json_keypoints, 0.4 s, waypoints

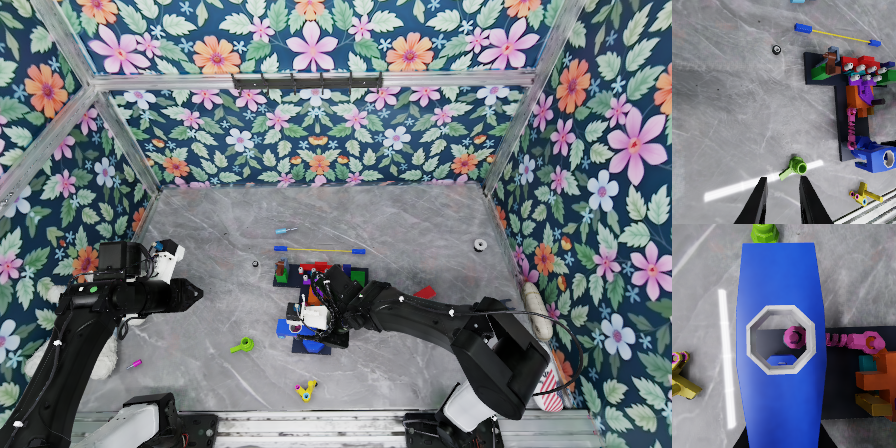R 195 -16 71, 4 50 -87, 100 -8 0, 26. L 245 258 177, 45 -38 -80, -13 -92 36, 24. Camera -119 -67 883, 62 1 -78, 0 -100 -1
{"right": {"points": [190.0, -76.3, 175.3, 172.0, -14.6, 71.5, 217.5, -18.3, 71.4]}, "left": {"points": [190.8, 304.2, 274.0, 242.5, 238.3, 185.3, 248.2, 278.5, 169.5]}}

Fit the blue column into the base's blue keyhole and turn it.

{"right": {"points": [190.9, -78.3, 169.4, 177.2, -17.2, 65.5, 212.4, -19.8, 65.3]}, "left": {"points": [190.8, 305.7, 273.3, 241.4, 238.2, 185.2, 247.6, 278.5, 168.9]}}
